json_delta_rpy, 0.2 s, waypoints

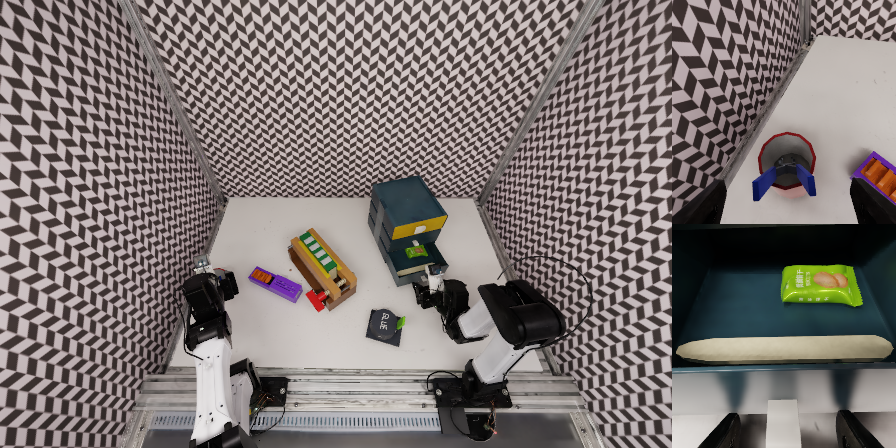R 328 -235 16, 83 23 -51, 27 -96 -1, 62. L 262 431 176, 78 41 -47, 41 -91 -11, 79. Camera -112 61 901, 62 1 -78, 1 -100 -1

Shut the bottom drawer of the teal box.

{"right": {"position": {"x": 57.6, "y": 15.0, "z": 34.0}, "rotation": {"roll": 1.4, "pitch": -9.1, "yaw": -0.7}, "grip": 0.66}, "left": {"position": {"x": -0.7, "y": -0.4, "z": 0.0}, "rotation": {"roll": -0.2, "pitch": 0.3, "yaw": 0.0}, "grip": 0.84}}
